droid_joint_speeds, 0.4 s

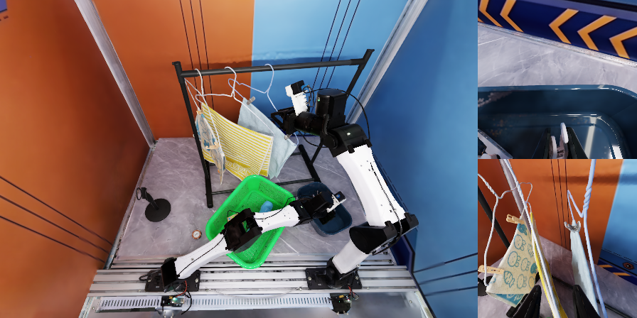R joints 21 96 120 -42 -21 1, 414 -83 463, 72 64 -28, 64 -76 -11, 31. L joints -68 156 135 -10 0 -1, 262 -363 53, 30 -79 -53, -93 -36 0, 16. Camera -129 54 877, 64 -1 -77, -1 -100 0

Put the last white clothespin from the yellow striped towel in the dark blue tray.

[-0.27, 0.09, -0.05, 0.23, -0.41, 0.00, 0.66, 0.00, 0.01, 0.02, -0.01, 0.00, 0.00, 0.99]
